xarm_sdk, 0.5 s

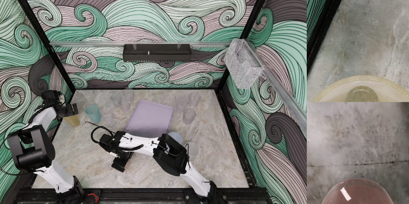R 172 96 25, 1 1 -100, 91 -41 1, 96. L 428 465 127, 54 20 -81, 35 -94 0, 96. Camera -129 -58 877, 65 0 -76, 0 -100 -1
right.set_servo_cartesian([172.0, 95.6, 25.0, 179.6, -0.6, 65.8])
right.set_gripper_position(839)
left.set_servo_cartesian([428.0, 465.0, 126.8, -179.8, -35.6, 20.2])
left.set_gripper_position(840)

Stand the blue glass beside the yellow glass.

right.set_servo_cartesian([172.4, 96.3, 47.0, 179.6, -1.0, 66.3])
right.set_gripper_position(850)
left.set_servo_cartesian([422.2, 458.3, 144.3, -179.9, -35.5, 19.4])
left.set_gripper_position(850)
